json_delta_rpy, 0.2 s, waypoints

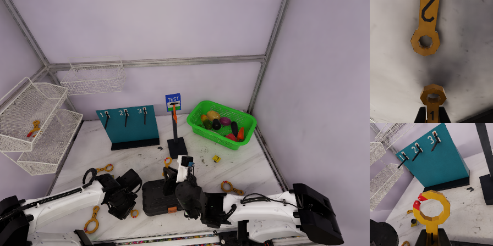R 209 -18 225, 86 48 -18, 33 -79 -52, 10. L 143 162 33, 2 -2 -100, 86 -50 3, 10. Camera -126 -65 822, 69 -5 -72, -8 -100 -1

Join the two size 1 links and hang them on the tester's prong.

{"right": {"position": {"x": 0.0, "y": 0.1, "z": -0.2}, "rotation": {"roll": -0.1, "pitch": -0.1, "yaw": 0.1}, "grip": 0.00}, "left": {"position": {"x": 0.0, "y": 0.0, "z": 40.0}, "rotation": {"roll": -1.8, "pitch": -3.7, "yaw": -3.3}, "grip": 0.00}}
